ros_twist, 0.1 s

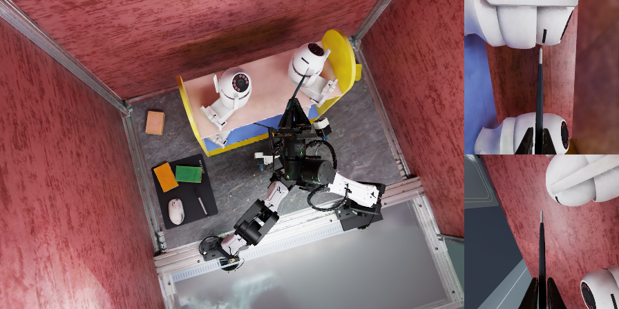R 374 -9 601, 94 -23 25, 32 33 -89, 7. L 384 0 261, 96 22 14, -13 -4 99, 6. Camera 186 209 1328, 14 -4 -99, -29 -96 0

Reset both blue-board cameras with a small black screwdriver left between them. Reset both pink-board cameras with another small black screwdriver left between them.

right_twist: {linear: {x: 0.034, y: -0.021, z: -0.007}, angular: {x: 0.00, y: 0.00, z: 0.00}}
right_gripper: {position: 0.000}
left_twist: {linear: {x: -0.001, y: -0.003, z: 0.000}, angular: {x: -0.01, y: 0.04, z: 0.01}}
left_gripper: {position: 0.000}
